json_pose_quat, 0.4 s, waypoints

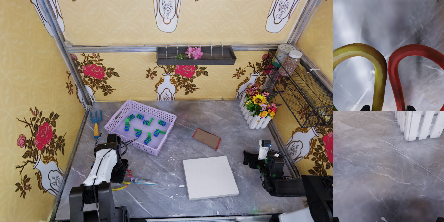R 343 -307 69, 88 -2 -47, -4 -100 -4, 92. L 188 338 78, 1 0 -100, 99 -14 1, 36. Camera -147 113 910, 67 3 -74, 4 -100 0
{"right": {"position": [0.343, -0.307, 0.069], "rotation": [0.006, -0.856, 0.026, -0.517], "gripper": 0.092}, "left": {"position": [0.188, 0.338, 0.078], "rotation": [0.002, 0.755, 0.656, 0.005], "gripper": 0.036}}

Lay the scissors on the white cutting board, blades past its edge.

{"left": {"position": [0.206, 0.274, 0.091], "rotation": [0.003, 0.901, 0.434, -0.003], "gripper": 0.030}}
